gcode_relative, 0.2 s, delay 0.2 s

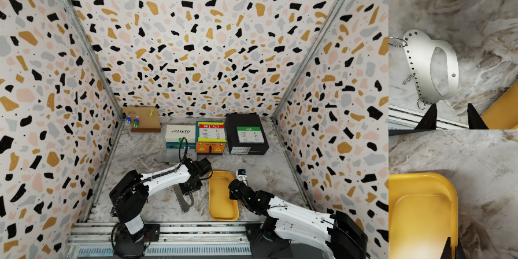R 197 -170 54, 61 10 -79, -3 -99 -15, 5. L 176 62 72, -1 0 -100, 41 -91 0, 36. Camera -100 59 905, 63 -2 -78, -1 -100 2

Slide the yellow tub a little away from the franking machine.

T1 G91 G1 X0.0 Y0.0 Z0.0 A0.0 B0.0 C0.0 S29.8
T2 G91 G1 X0.3 Y-0.2 Z-5.6 A0.0 B0.0 C0.0 S36.4
